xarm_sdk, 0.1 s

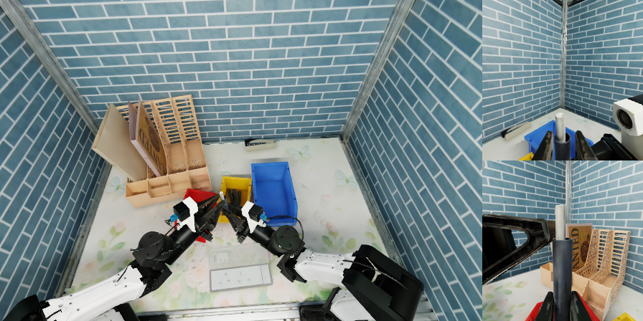R 260 -2 255, 57 79 23, 81 -59 0, 13. L 251 18 317, 63 -74 26, -77 -64 3, 18. Camera -61 -36 888, 62 -2 -79, -6 -100 -2
right.set_servo_cartesian([259.7, -2.3, 254.8, -0.3, -76.6, -125.9])
right.set_gripper_position(126)
left.set_servo_cartesian([251.5, 17.6, 317.2, 6.5, -74.8, 123.6])
left.set_gripper_position(175)

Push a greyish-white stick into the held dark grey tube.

right.set_servo_cartesian([259.9, -2.4, 254.8, -0.3, -76.6, -125.9])
right.set_gripper_position(0)
left.set_servo_cartesian([250.3, 19.6, 321.4, 6.3, -74.1, 123.8])
left.set_gripper_position(180)
